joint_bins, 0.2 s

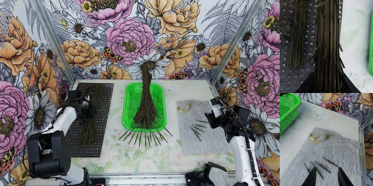R joints -25 52 41 -29 -25 -33, 282 -359 196, 81 9 -58, 24 -95 19, 37. L joints 7 88 60 -36 15 -1, 360 300 112, 46 -22 -86, 1 -97 25, 46. Camera -134 60 865, 65 -5 -76, -6 -100 2

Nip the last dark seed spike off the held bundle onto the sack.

134 118 118 135 140 151 102 129 136 113 150 128 131 10
